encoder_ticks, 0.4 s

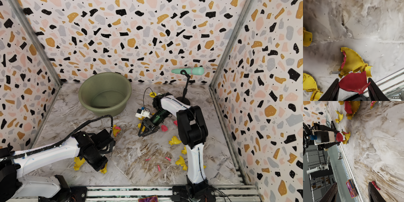R joints 22 120 90 -82 -55 -30, 256 -55 119, -50 68 -54, 38 -38 -84, 48. L joints -48 74 44 -59 1 -9, 125 157 55, 0 -3 -100, -63 -78 2, 44. Camera -161 -72 876, 65 -4 -76, -2 -100 3
2297,3411,3074,1115,1421,1707,48,1501,2896,2551,1379,2062,1940,44

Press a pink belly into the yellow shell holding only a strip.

2297,3411,3074,1115,1421,1707,48,1503,2916,2547,1384,2057,1944,0
